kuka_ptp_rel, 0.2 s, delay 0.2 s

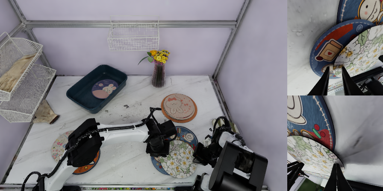R joints -29 76 30 -54 -20 -1, 146 -313 20, 2 38 -93, -49 -80 -34, 0. L joints -67 131 103 -51 10 -58, 170 -154 23, -8 -25 -96, -15 -95 26, 27. Camera -129 -74 824, 64 1 -76, 0 -100 0

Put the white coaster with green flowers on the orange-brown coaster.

R: PTP_REL {A1 0.38, A2 -0.19, A3 0.09, A4 -0.16, A5 -0.10, A6 0.39}
L: PTP_REL {A1 1.18, A2 -3.83, A3 -7.03, A4 7.80, A5 3.44, A6 0.29}
